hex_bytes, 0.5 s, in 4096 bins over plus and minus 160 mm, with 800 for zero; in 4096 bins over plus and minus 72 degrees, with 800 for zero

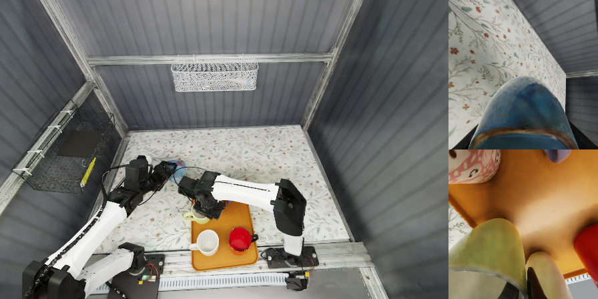R -65 756 287, -3 100 1, 91 3 -42, 6. L -239 678 444, 36 54 76, 61 -76 25, 74. Camera 874, -1 77 64, 100 1 0

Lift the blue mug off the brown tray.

8018017FA8007F9800FFF8058017FD801801800A35
